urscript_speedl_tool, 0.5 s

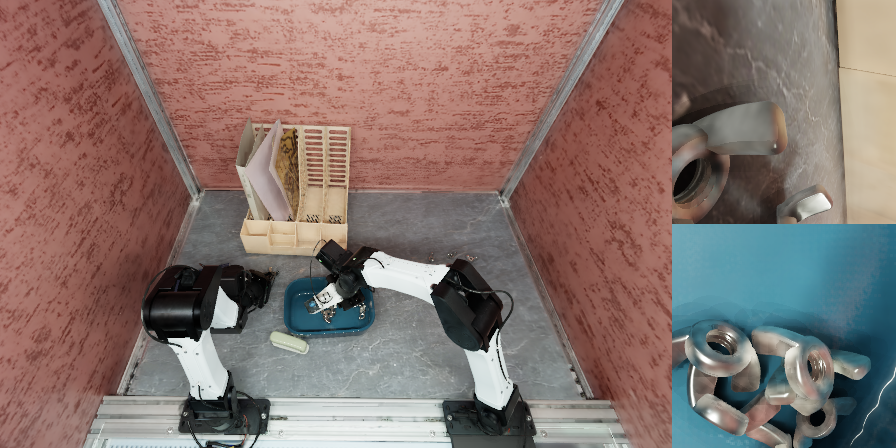R 12 858 425, -19 97 16, -50 -24 84, 20. L -192 879 505, 37 51 78, 22 -86 46, 8. Camera 896, 0 78 63, 100 0 0

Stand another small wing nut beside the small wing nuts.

speedl(in_tool([0.000, 0.000, 0.001, 0.00, 0.00, 0.00]), a=5) # right
rq_move(210) # right
speedl(in_tool([0.000, 0.000, 0.000, 0.00, 0.01, 0.01]), a=5) # left
rq_move(243) # left
